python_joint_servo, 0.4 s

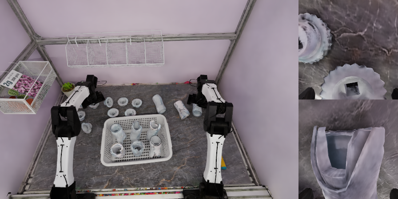R joints -7 139 120 -61 2 14, 507 -376 41, 16 -6 -98, -36 -93 0, 89. L joints -3 145 128 -56 -12 -33, 561 308 40, 30 19 -93, 52 -86 -1, 89. Camera -116 -50 876, 64 -1 -77, -3 -100 -1
right.servo_j([-0.122, 2.423, 2.094, -1.068, 0.038, 0.238])
right.gripper.move(0.089)
left.servo_j([-0.056, 2.524, 2.235, -0.979, -0.210, -0.568])
left.gripper.move(0.089)

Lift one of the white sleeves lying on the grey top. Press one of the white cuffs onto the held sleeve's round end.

right.servo_j([-0.126, 2.451, 2.095, -1.052, 0.034, 0.236])
left.servo_j([-0.049, 2.538, 2.243, -0.964, -0.197, -0.545])
